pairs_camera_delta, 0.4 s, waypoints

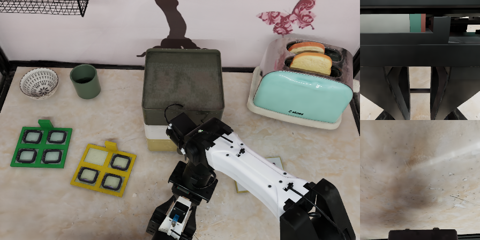R 11 195 802, -24 70 67, 89 44 -13, 23. L 7 203 793, 40 -63 67, 89 43 -12, 49. Camera 867, 2 -54 -84

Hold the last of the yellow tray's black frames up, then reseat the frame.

R: position x=+1 y=-4 z=-6 rotation rx=-0.6 ry=-0.8 rz=+0.2 grip=+1 | L: position x=-2 y=+7 z=+8 rotation rx=-1.1 ry=-1.9 rz=+1.3 grip=-15
